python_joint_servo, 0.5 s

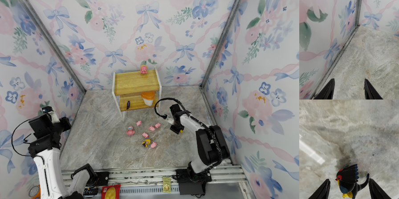R joints 14 91 54 -42 8 -40, 301 -254 46, 21 -8 -97, 78 -59 22, 60. L joints 29 49 59 -43 4 2, 254 433 282, 75 35 -57, 42 -91 0, 50. Camera -100 -71 892, 62 1 -78, -3 -100 -3
right.servo_j([0.241, 1.587, 0.945, -0.726, 0.134, -0.693])
right.gripper.move(0.060)
left.servo_j([0.514, 0.856, 1.023, -0.749, 0.066, 0.028])
left.gripper.move(0.050)

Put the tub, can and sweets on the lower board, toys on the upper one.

right.servo_j([0.228, 1.616, 0.893, -0.661, 0.126, -0.705])
right.gripper.move(0.059)
left.servo_j([0.514, 0.856, 1.023, -0.754, 0.066, 0.028])
